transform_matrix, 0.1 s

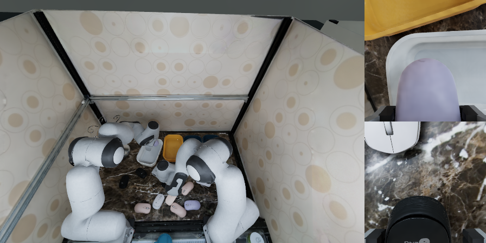R 286 34 23, 1 1 -100, 54 84 1, 72. L 581 145 114, 19 16 -97, -95 29 -14, 57. Camera -91 -49 1128, 66 -4 -75, -3 -100 3
right matrix: -0.845 0.535 0.006 0.286 0.536 0.845 0.007 0.034 -0.001 0.009 -1.000 0.023; gripper: 0.072
left matrix: -0.262 -0.946 0.193 0.581 -0.943 0.293 0.157 0.145 -0.205 -0.141 -0.969 0.114; gripper: 0.057

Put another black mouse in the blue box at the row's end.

right matrix: -0.844 0.536 -0.003 0.286 0.536 0.844 0.001 0.033 0.003 -0.001 -1.000 0.021; gripper: 0.033
left matrix: -0.263 -0.945 0.193 0.581 -0.943 0.294 0.157 0.146 -0.206 -0.141 -0.968 0.115; gripper: 0.016
